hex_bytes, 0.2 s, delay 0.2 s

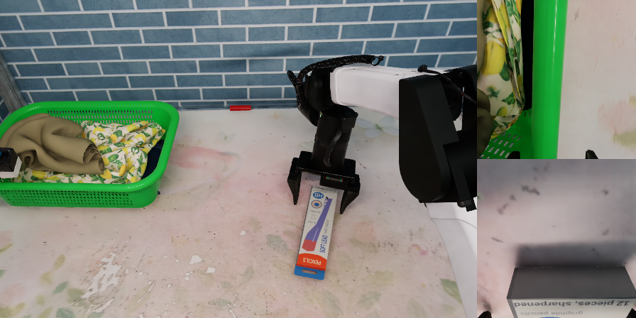R 134 556 481, -9 98 -20, 96 3 -28, 82. L -456 470 461, 21 93 31, 2 32 -95, 42. Camera 571, -2 67 74, 100 4 0

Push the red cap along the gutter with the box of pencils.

7F87D17B88338DA7EC1AF83982F7387D182D8078B7
